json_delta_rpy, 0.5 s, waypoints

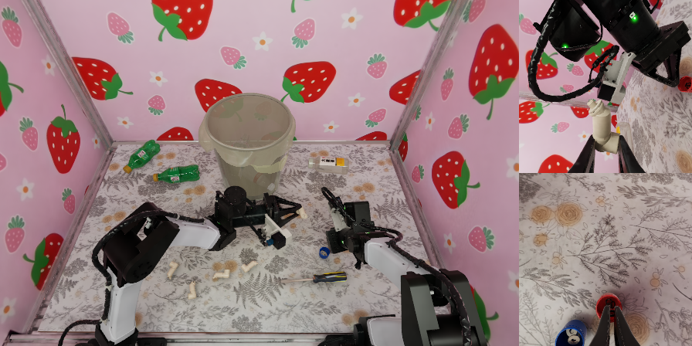R 299 -269 44, 54 12 -83, 25 -97 2, 7. L 317 -141 163, 16 -98 -6, -21 2 -98, 22. Camera -146 -43 875, 64 0 -76, -1 -100 -1

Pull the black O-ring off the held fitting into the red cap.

{"right": {"position": {"x": -3.1, "y": 1.7, "z": -4.2}, "rotation": {"roll": 1.2, "pitch": 0.0, "yaw": 0.3}, "grip": 0.04}, "left": {"position": {"x": -0.1, "y": 0.0, "z": -0.2}, "rotation": {"roll": -0.1, "pitch": -0.1, "yaw": 0.5}, "grip": 0.13}}
